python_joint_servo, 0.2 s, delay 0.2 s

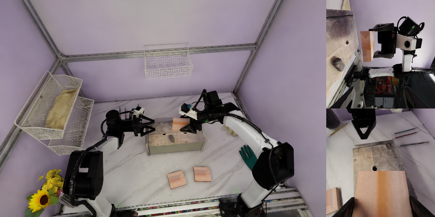R joints 15 100 88 -47 -46 -50, 368 -66 230, 14 79 -59, 98 -18 -1, 72. L joints -8 104 58 44 85 -89, 356 88 250, -6 -100 -1, -1 -1 100, 61. Camera -50 55 882, 63 -4 -78, -8 -100 -2
right.servo_j([0.267, 1.751, 1.543, -0.818, -0.801, -0.874])
right.gripper.move(0.072)
left.servo_j([-0.138, 1.808, 1.014, 0.777, 1.491, -1.547])
left.gripper.move(0.061)

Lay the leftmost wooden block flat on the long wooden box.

right.servo_j([0.112, 2.008, 1.873, -1.248, -0.930, -1.325])
right.gripper.move(0.031)
left.servo_j([-0.072, 1.841, 0.993, 0.885, 1.468, -1.637])
left.gripper.move(0.062)
